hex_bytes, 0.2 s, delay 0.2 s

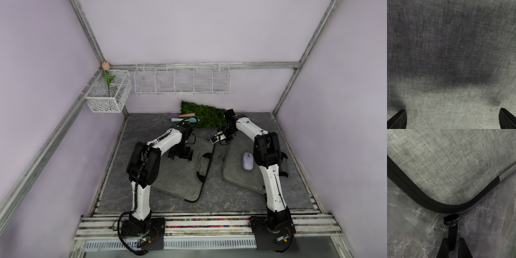R 166 849 606, -41 91 9, -49 -30 82, 9. L -71 821 450, -1 100 -3, 99 0 -15, 88. Camera 875, 0 77 64, 100 0 0

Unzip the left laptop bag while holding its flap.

8178517517D17F87FE7E085381A7567D08DC807095
